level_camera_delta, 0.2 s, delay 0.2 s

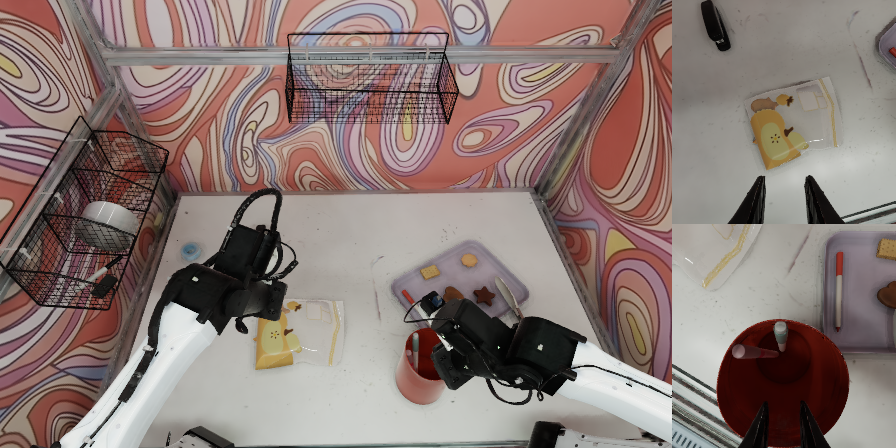R 190 715 274, -23 90 37, 85 0 53, 23. L -131 656 365, 12 88 47, 97 0 -26, 30. Camera 890, -1 77 64, 100 1 0

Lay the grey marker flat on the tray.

R476536533509497510501 L500500500500500500499
